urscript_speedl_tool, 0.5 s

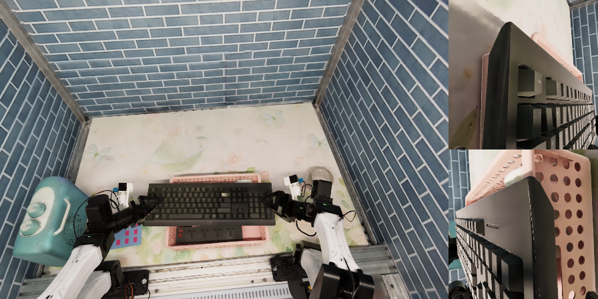R 141 806 324, -81 46 37, 49 87 -1, 82. L -252 806 323, 70 40 59, 48 -87 2, 81. Camera 904, -1 82 57, 100 1 0

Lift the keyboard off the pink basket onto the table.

speedl(in_tool([0.001, 0.001, 0.000, 0.00, 0.00, 0.00]), a=5) # right
rq_move(143) # right
speedl(in_tool([0.000, 0.000, 0.000, 0.00, -0.01, 0.00]), a=5) # left
rq_move(144) # left
